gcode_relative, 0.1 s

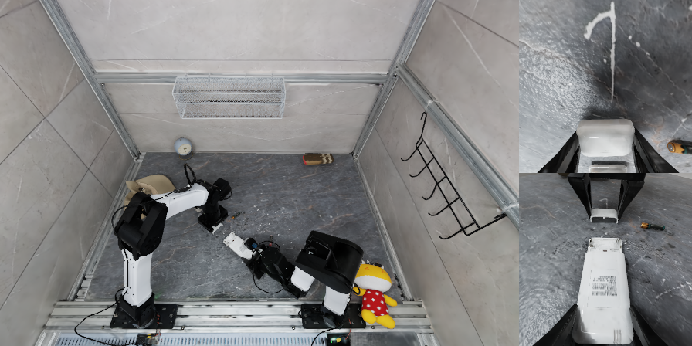R 202 -27 15, 56 66 -50, 77 -64 1, 53. L 317 115 19, -3 2 -100, 77 -63 -4, 53. Camera -127 -60 893, 64 -1 -77, 0 -100 1

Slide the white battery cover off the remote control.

T1 G91 G1 X0.4 Y0.0 Z0.0 A0.0 B0.0 C0.0 S40.9
T2 G91 G1 X-0.2 Y-0.1 Z0.4 A0.0 B0.0 C0.0 S47.1
